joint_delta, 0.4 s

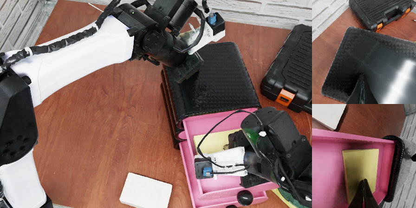R joints 54 61 45 -35 9 -65, 199 -83 160, 49 39 -78, 74 30 61, 0. L joints -33 101 88 -40 12 16, 368 15 201, 37 -50 -79, -80 -60 0, 0. Camera -101 24 766, 53 9 -84, 18 -98 1

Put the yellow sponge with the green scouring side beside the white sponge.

R516487528417510532500 L498510500485492503500
